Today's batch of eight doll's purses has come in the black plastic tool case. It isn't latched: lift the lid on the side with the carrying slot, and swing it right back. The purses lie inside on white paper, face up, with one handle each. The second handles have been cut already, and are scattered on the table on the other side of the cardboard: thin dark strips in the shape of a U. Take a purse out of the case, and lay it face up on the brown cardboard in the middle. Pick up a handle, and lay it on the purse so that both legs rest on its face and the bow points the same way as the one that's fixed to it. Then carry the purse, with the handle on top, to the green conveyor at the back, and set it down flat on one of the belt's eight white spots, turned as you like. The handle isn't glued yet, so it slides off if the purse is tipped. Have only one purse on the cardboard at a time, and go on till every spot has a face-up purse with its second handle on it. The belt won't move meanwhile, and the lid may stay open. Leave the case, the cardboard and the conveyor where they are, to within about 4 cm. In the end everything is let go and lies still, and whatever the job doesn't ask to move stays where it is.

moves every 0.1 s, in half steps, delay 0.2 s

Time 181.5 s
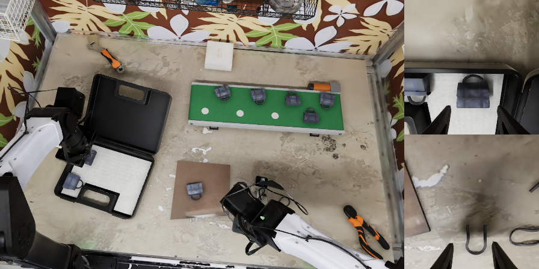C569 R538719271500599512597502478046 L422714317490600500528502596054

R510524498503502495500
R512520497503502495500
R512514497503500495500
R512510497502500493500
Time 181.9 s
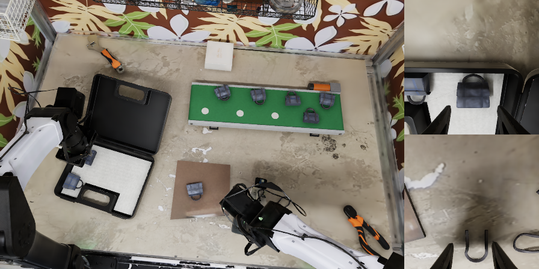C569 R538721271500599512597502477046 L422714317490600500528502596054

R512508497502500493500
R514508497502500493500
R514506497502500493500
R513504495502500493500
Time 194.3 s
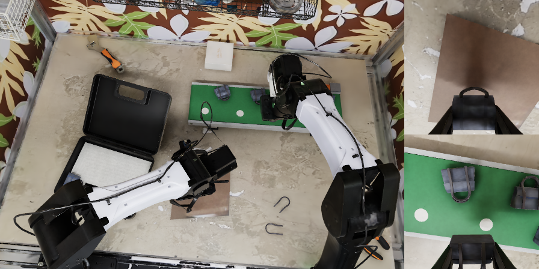C569 R557702348497595531600500509044 L500715293496600509598502521045

R515538511492496502490 L504528501
R513536511494498501490 L500528500
R511530510 L498530499499504504490
R504532507 L495532497499504506490
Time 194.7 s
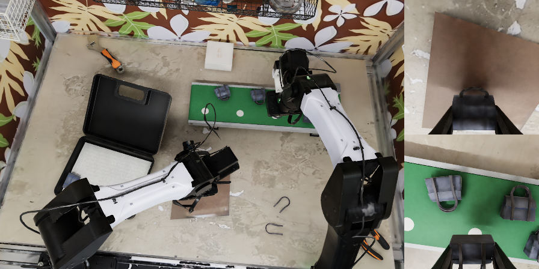C569 R561704351497596529600500510044 L502717293498600509598501519045

R499534504 L493534496498504507490
R497538503 L490534494498504507490
R497542503 L490534494499504506490
R498540500 L490530494499504506490
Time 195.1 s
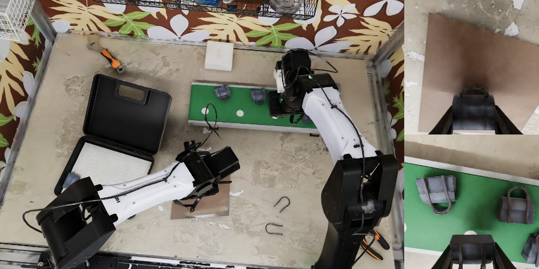C569 R562705352497596529600500510044 L503718293498600509598500519045

R497542497492498502490 L490528494499504506490
R499538494492498502490 L493524496499504506490
R499536494492498502490 L490524494498504507490
R499534494494498501490 L490524494498504507490
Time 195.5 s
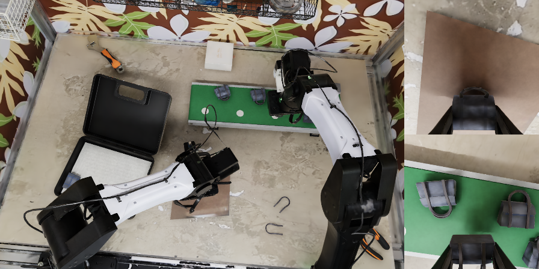C569 R562706353497595530599500510044 L502719293498600509598500519045

R499534494494498501490 L490524494498504507490
R501530494494500501490 L490520494499502506490
R499520496 L495512497
R500508498
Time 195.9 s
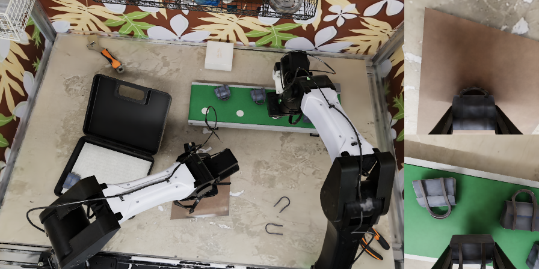C569 R562708352496596528599501511044 L502721293496600508598502518045

hold
hold
hold
R500496500
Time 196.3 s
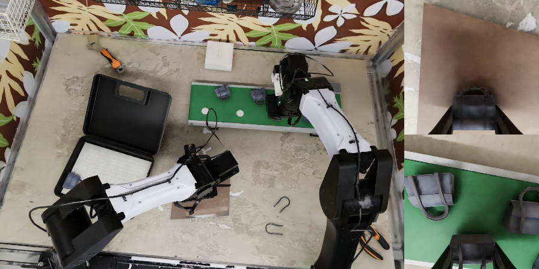C569 R562711352496596527599501511044 L501722292495599509598503517045

R500496500
R500496500
R500496500
R500496500
R500496500
R500496500
R500502500 L500500500500500500524
R500506500 L500500500500500500524
R500508500 L500498500500500500516
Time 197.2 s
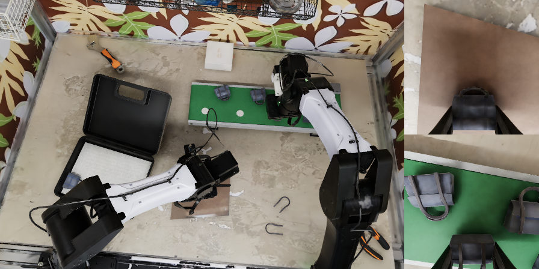C569 R562711352496596527599501511044 L501722293495599509598503517048

R500508502
R500504502502500500514 L500480500
R499504502 L500462500
R500500502500500500521 L486440501500496498500
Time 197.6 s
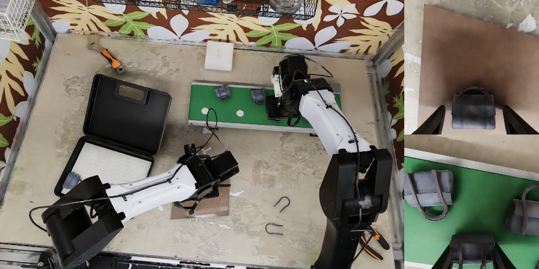C569 R562712352496596526599501511045 L501722293495599509598503517067

R500496502500500500511 L474424504500490498500
R500478502500500500506 L446430505501480496500
R500460502 L425444506501472496500
R501436494502504500500 L409466506501464498493
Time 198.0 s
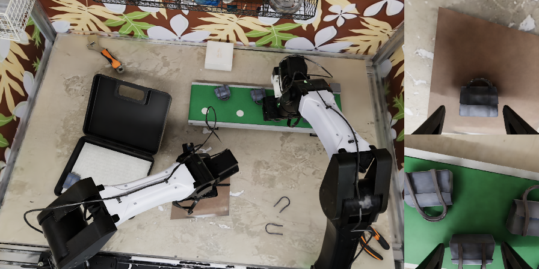C569 R562712352496596527599501511067 L499717292494599508598505518067

R500420482502508500500 L402482501498464500493
R500434451498520499500 L405486500500464500490
R500442430500530498500 L408484504501464498493
R502460415500536498500 L411482505503464497500
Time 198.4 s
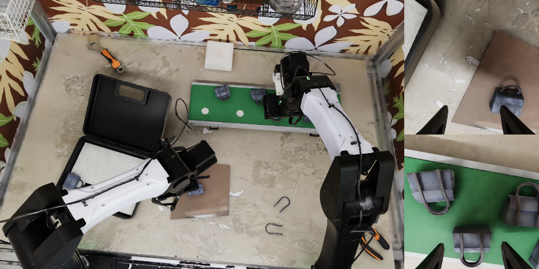C569 R562708350496597525600502509067 L486713293493599507594504534059

R500480407495538497500 L413482507503464495500
R500492414498540499493 L413484505503464497500
R501496419500542498493 L413486505503464497500
R504500421501542498486 L412488503501464498500
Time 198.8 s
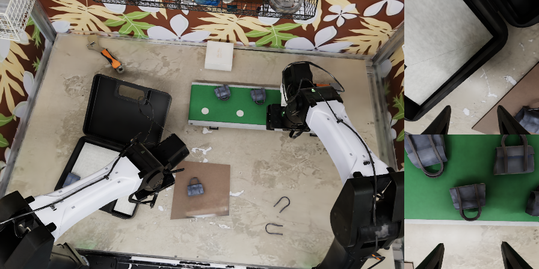C569 R562704336500598522600502493066 L471712294491599506586505551054

R503500427503542497486 L410490503501464498500
R503504429503542497490 L410492501501466498500
R503506429503542497500 L411492499501468498500
R503508429503542497500 L413492498501468498500
